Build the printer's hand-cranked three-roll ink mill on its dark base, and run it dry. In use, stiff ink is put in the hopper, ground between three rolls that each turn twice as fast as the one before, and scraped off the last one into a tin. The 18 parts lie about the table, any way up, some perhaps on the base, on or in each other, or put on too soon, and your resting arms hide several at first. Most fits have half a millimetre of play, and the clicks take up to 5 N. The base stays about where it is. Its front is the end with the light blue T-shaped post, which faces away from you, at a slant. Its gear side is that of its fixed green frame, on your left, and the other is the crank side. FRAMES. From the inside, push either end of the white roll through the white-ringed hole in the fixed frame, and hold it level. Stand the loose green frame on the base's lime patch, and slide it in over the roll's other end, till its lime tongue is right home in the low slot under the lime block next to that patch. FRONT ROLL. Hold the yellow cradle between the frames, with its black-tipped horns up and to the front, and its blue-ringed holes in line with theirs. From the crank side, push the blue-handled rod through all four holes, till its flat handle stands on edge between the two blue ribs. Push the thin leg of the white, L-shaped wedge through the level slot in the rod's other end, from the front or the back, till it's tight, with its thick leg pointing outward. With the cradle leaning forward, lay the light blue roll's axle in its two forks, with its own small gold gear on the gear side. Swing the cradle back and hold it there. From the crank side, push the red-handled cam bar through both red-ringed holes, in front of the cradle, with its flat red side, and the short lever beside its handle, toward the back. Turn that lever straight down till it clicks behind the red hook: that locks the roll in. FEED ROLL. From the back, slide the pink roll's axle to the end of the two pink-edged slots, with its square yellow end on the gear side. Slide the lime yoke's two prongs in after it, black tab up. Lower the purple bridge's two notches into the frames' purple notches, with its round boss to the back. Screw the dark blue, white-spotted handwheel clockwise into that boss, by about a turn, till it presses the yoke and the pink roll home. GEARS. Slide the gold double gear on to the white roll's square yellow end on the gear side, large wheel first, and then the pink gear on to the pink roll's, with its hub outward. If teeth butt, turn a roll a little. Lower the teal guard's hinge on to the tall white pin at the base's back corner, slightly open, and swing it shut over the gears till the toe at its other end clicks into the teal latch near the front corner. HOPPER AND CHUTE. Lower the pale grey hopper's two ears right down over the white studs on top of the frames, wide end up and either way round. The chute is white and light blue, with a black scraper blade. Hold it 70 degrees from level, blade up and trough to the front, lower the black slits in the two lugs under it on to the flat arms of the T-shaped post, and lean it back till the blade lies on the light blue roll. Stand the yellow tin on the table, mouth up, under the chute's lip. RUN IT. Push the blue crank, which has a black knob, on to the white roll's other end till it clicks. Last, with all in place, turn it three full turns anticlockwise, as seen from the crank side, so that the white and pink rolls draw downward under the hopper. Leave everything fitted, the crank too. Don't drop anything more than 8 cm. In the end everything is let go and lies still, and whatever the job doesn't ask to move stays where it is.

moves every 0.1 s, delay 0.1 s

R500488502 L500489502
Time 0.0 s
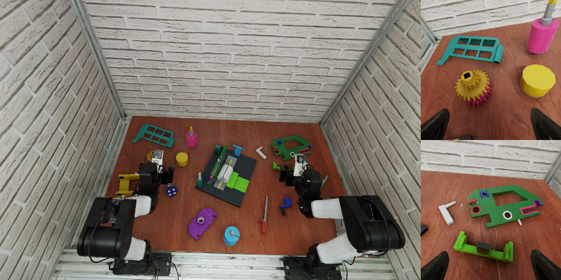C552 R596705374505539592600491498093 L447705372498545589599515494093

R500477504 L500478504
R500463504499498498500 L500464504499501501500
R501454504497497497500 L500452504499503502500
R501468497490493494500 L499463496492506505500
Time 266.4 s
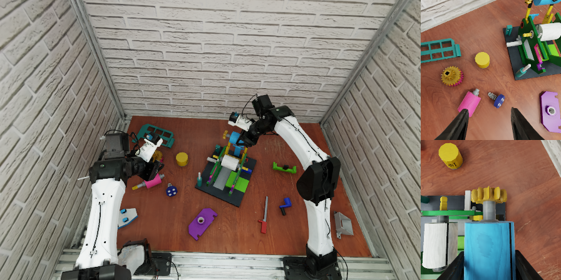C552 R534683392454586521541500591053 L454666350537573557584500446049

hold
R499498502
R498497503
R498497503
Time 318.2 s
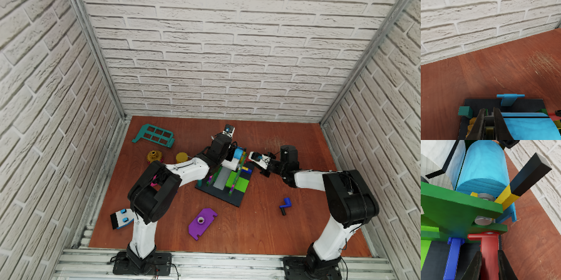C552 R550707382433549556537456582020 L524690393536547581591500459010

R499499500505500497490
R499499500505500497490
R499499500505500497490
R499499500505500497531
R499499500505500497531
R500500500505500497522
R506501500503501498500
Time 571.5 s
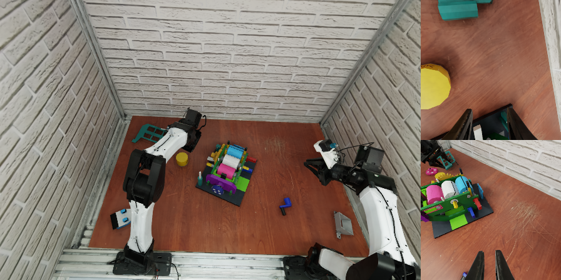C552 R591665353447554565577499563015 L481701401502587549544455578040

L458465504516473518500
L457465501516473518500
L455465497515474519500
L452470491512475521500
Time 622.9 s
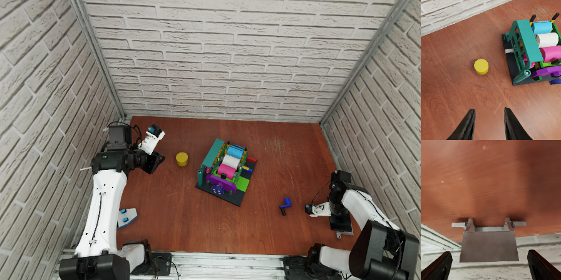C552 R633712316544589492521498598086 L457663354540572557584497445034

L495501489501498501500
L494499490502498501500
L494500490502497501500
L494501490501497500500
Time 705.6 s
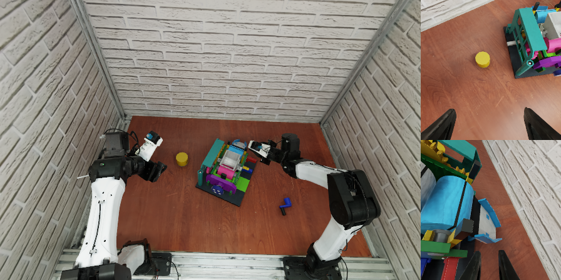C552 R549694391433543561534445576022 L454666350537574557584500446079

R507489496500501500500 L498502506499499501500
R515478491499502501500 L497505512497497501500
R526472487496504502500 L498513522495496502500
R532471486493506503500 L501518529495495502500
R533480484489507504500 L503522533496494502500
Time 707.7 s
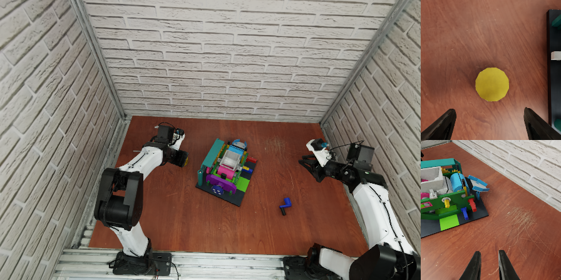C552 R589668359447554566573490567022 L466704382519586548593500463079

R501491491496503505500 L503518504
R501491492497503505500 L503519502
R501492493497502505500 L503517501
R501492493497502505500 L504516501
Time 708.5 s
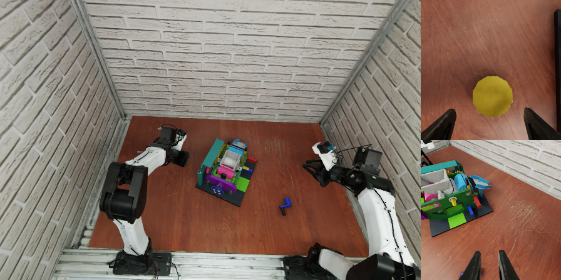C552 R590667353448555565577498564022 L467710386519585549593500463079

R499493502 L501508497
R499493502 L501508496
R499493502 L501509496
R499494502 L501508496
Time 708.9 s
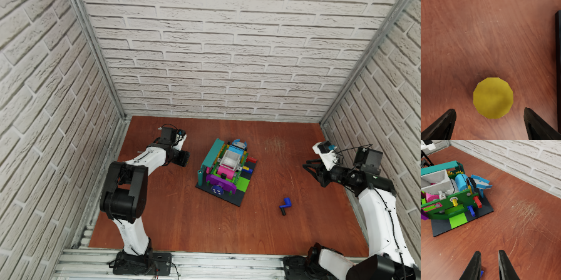C552 R590666353447555565577499563022 L468710386519585549593500464079

R500498502 L501507497
L500503498
R500502501
hold
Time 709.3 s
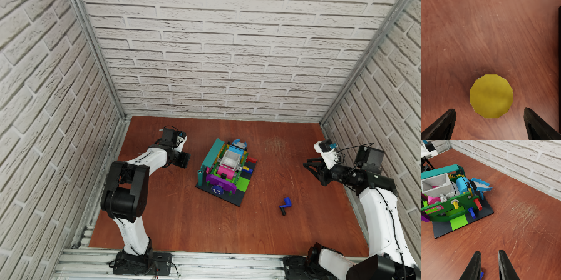C552 R590665353447554565577500563022 L468712385518586548594500465079

hold
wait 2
L503509506499500500500
L505518511
L506522514498499501500
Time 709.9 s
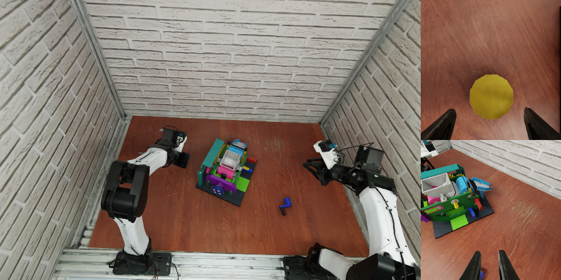C552 R590665353447554565577500563022 L468712385518586548594500465079

L506516516
L505503518503499500500
L503497519505499499500
L502494516505499499500
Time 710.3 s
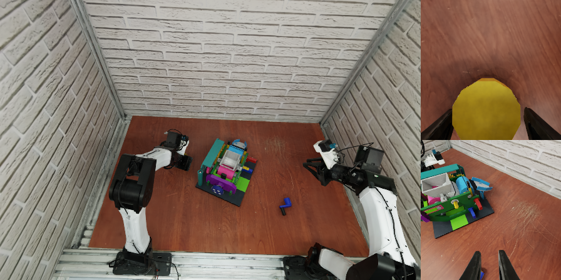C552 R590665353447554565577500563022 L469722386516589543594500465079

L501494512504500499500
L501493510
L501493509
L501493508
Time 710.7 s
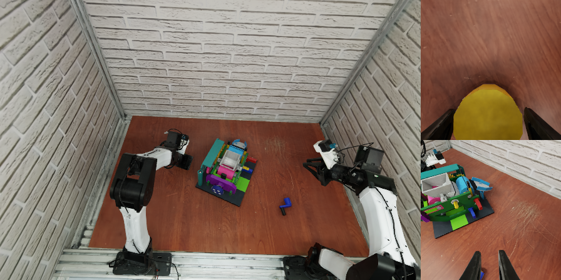C552 R590665353447554565577500563022 L470722388517588545594500465079

L501494507
L500494507
L500496505
L500499502
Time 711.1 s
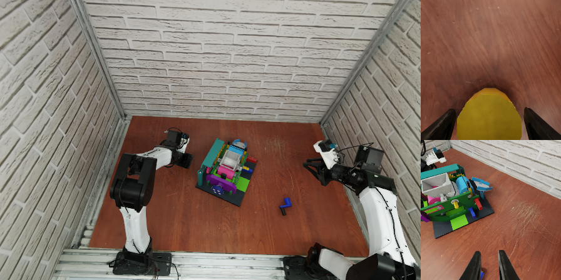C552 R590665353447554565577500563022 L470721389517587547594500465079

hold
L499501499499500500465
L499501499499500500465
L500501499499500500481
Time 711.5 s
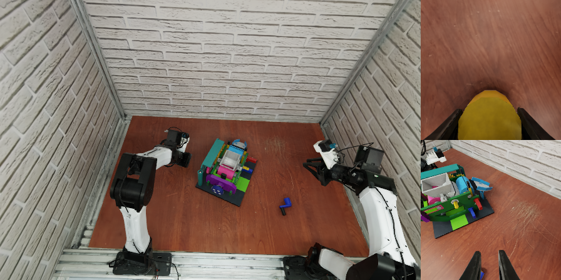C552 R590665353447554565577500563022 L470720390517587547594500465059

L500501499500500501489
L500501499499500501489
L499500499499500500489
L499496499
L500493499
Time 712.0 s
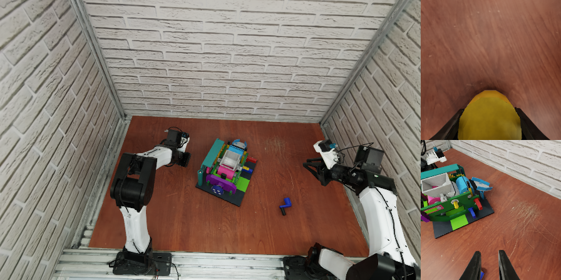C552 R590665353447554565577500563022 L470720390517587547594500465056

L501483498
L501473499
L500475499
L500478500
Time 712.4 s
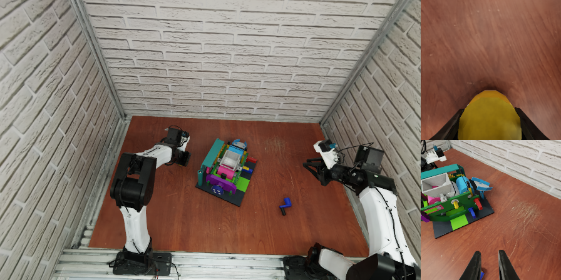C552 R590665353447554565577500563022 L470719390516588544594500465056

L500482499
L500484500503500500490
L500483501504500500490
L500483502504500500490
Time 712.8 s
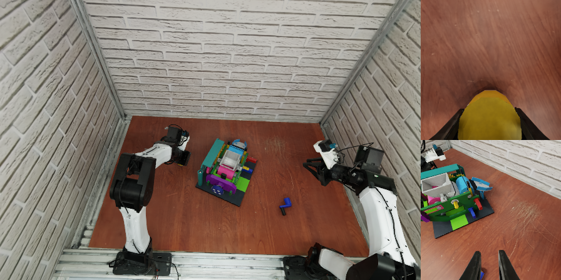C552 R590665353447554565577500563022 L470718389516589543594500465056

L501485502504500500490
L501491501
L500498500
hold
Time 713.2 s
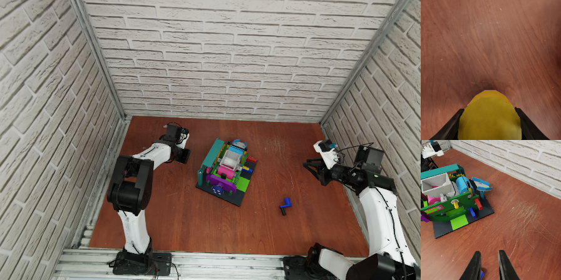C552 R590665353447554565577500563022 L470713390517587547594501465056

L499502499
L500502499
L500502499
L500502499
hold
L500502499
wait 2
L501488500
L503474501501500500490
L509461505505500501490
L517450512510501501490
L521449514512501502490
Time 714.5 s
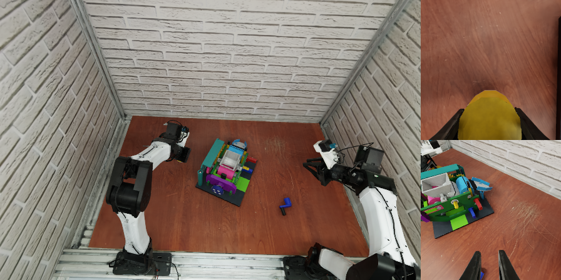C552 R590665353447554565577500563022 L470710389516587547594502465056

R500497499498500502500 L524454514513499502490
R500494497497500504500 L524459513513498502490
R499492495495500506500 L525461513514497501490
R493492495491500510500 L528458515517497500490
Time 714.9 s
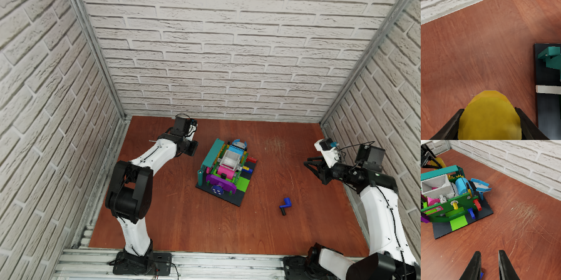C552 R591663354447554565578500563022 L479696393515581557592509463056

R487493496488500514500 L530454517520496498490
R484494497487500515500 L529453517521496497490
R481495497485500517540 L531451516523496495490
R479494497484500517540 L531450515523495494490
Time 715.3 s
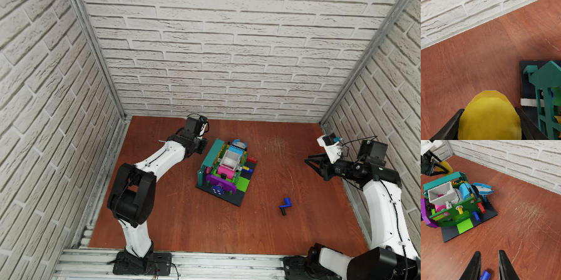C552 R590661355443554562578512561031 L489689394515572568592516464056

R480494497484500517534 L530451513522495494490
R480494497484500517513 L530452508522495492490
R480494497483500517507 L530452506522495491490
R480494497483500516500 L528453504521495490490
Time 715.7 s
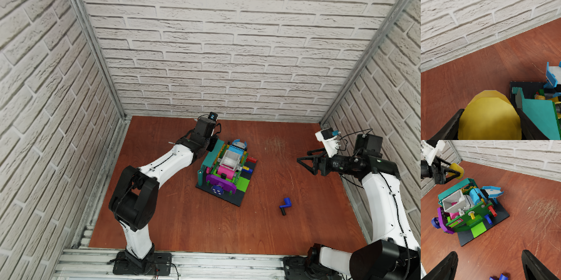C552 R585658356437554556576529558074 L500679395516559579593519467056

R479494497483500516500 L528454499520495489490
R479494496482500516500 L527457496519494488490
R480494496482500515500 L525459494518494488490
R480493497482501515500 L524458491518494486490
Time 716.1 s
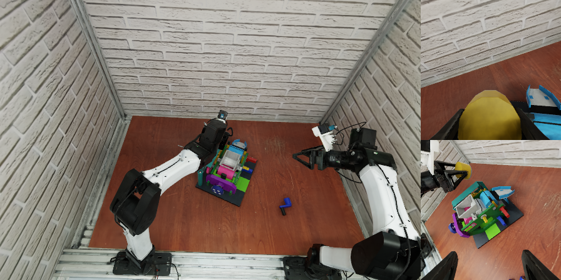C552 R580656357430553549571546553074 L511668394519543588594517471056

R479494496481501515500 L523457489518494485490
R480494496482500514500 L520459489517495485490
R480494497480500514500 L520457485517495483490
R480494497479500514500 L519458482517495482490
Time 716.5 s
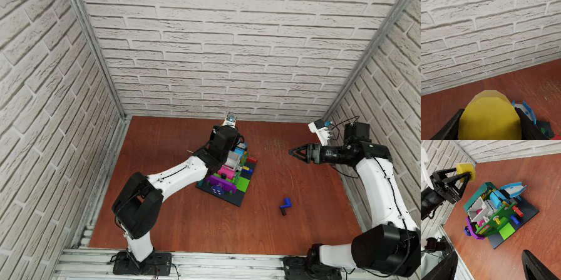C552 R575654358425551542566561544074 L520660389521528594596512475056

R481495496481500513500 L516462482515495483490
R480495495480500513500 L516462478514495481490
R479495495478500513500 L515462476514495479490
R481495495481500511500 L510467478512495480490
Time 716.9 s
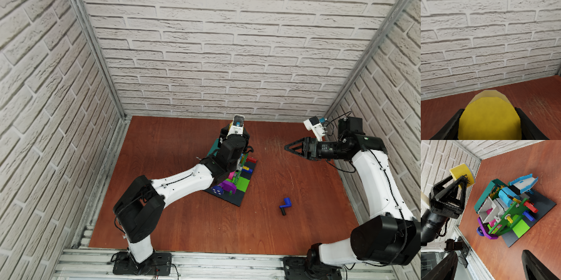C552 R571652359420549534560573534074 L528652382522514597597503477056

R480495495479500512500 L510469474512496478490
R479494495477501512500 L508471470511496477490
R482495496480500510500 L505475475509496480490
R480495495479500510500 L505480470509497478490
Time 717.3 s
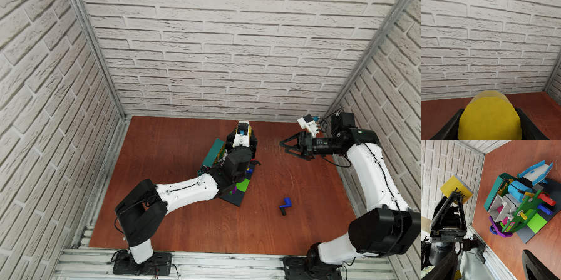C552 R565651360416547527553582520074 L533647373522501598597490478056

R479495494476500511500 L503485467509496476490
R482496494480500509500 L501490473507497479490
R482496494479500509500 L500498471506498479490
R482496494478500509500 L497508473505498480490
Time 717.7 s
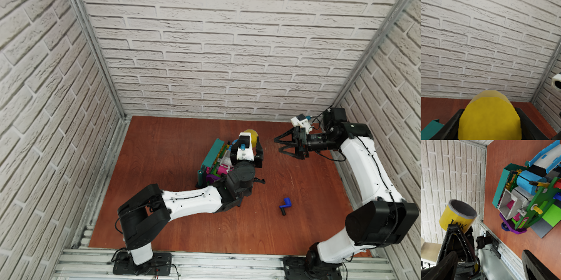C552 R560649361413545520547588506074 L536644363520491597594475478056

R482496495479500508500 L496515476503498483490
R479496495476500509500 L498514487502498484490
R477496494473500509500 L501512498502499486490
R476495494473500508500 L501511503501499490490
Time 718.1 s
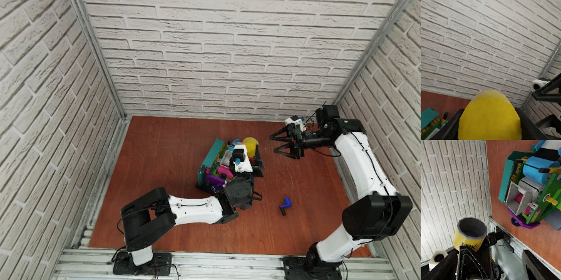C552 R555648361410543512542590491074 L535646356516485597590461479056

R477496493474500507500 L502511503501500494490
R481497493477500506500 L503509502
R487498493481500505500 L503509502
R489499494485500504500 L504511502
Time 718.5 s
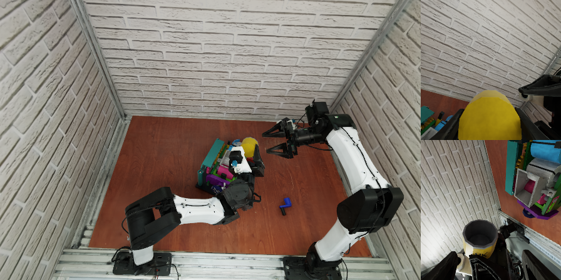C552 R549647361408540504537589473074 L534646356514482597587455479056

R490500494488500504500 L505512502
R488501494489499504500 L505511502
R488501495490499504500 L503507501
R488502496490499503500 L501502500
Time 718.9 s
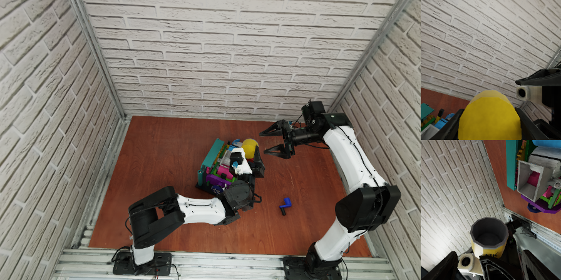C552 R546647360408539501536587465074 L535649356515482597587455479056

R491503497492499503500
R494503498494499502500
R496503498495499502500
R497502497496499502500
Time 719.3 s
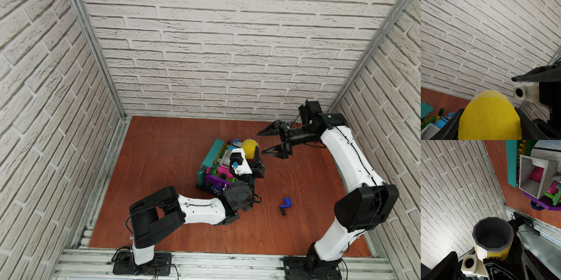C552 R544647360407538500535585462074 L535649356515482597587455479056

R497502497496499502500
R497502497496499502500
R497502497497499502500
R498503498497499501500
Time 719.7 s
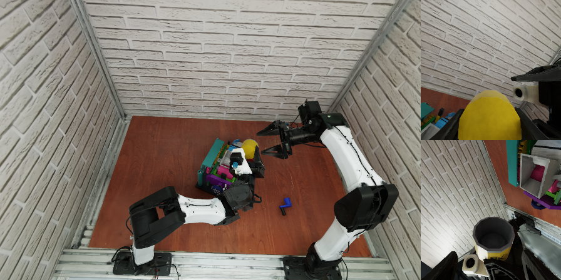C552 R544647360407537499534585461074 L535649356515482597587455479056

R499503498
R500503499
R500502498
R500501498
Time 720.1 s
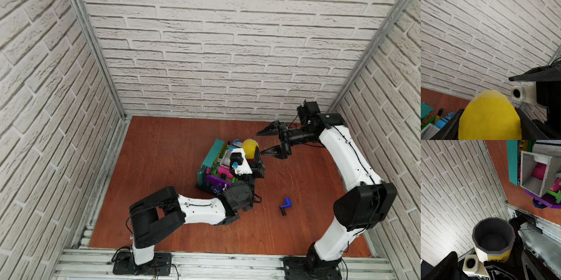C552 R543647360407536498534585459074 L536649356515482597587455478056

hold
hold
hold
hold
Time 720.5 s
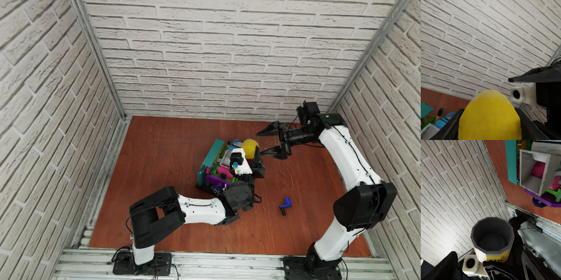C552 R543647359407536498534585459074 L536649356515482597587455478056

R494503499
R489506498
R488505499
R489499500504502500500
R492493502506503500500
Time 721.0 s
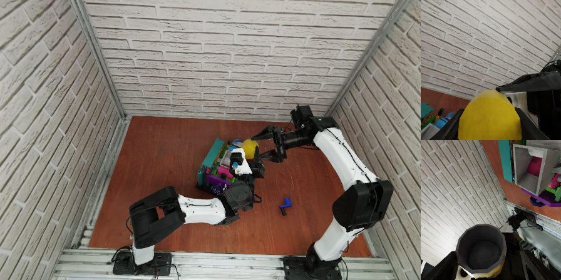C552 R540652358407536494535582455074 L536649356515482597587455479056

R492492501506503500500
R493493502506502499500
R494494503506503499500
R495495503506503499500
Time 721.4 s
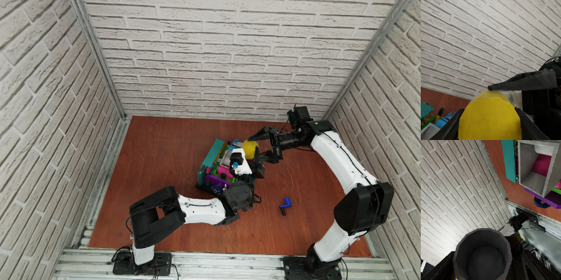C552 R537652358406535494533583456074 L536649356515482597587455478056

R496495503506503498500
R499492504506503498500
R501491504506503498500
R502491503506502499500
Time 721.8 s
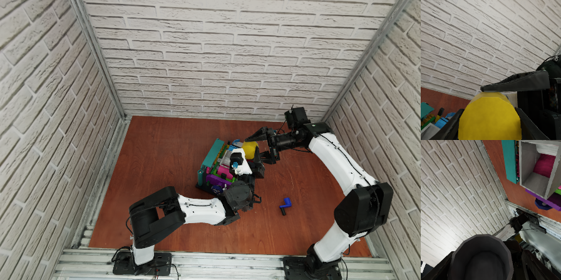C552 R535653358406535495533583455074 L536649356515482597587455478056

R502491503506502499500
R502491503506502499500
R502492502506502499500
R502493501504502499500
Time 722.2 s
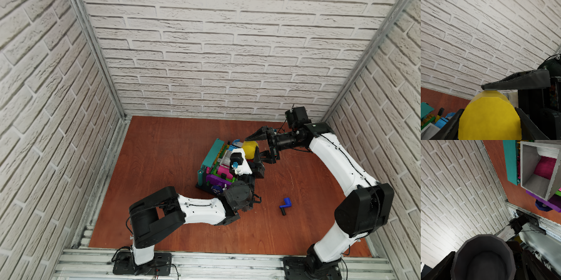C552 R535653358406535496533583456074 L536649356515482597587455478056

R501496501
hold
R500502502
R500502501500500500470
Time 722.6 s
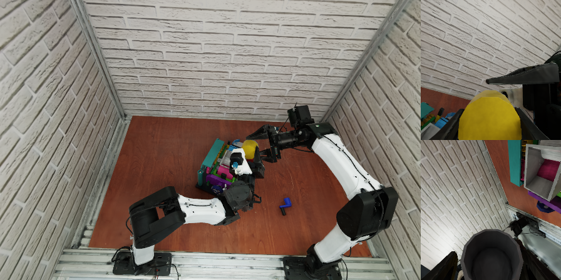C552 R535651358407536499533585459074 L536649356515482597587455478056

R500502501500500500470
R500502501500499500484
R500501501500499500489
R500501501500499500489
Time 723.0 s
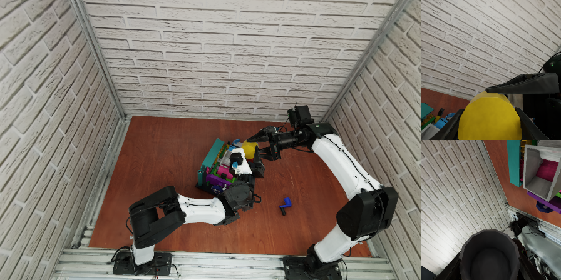C552 R535651358407536499534585459056 L535649356515482597587455478056

R500501501500499500489
hold
hold
hold
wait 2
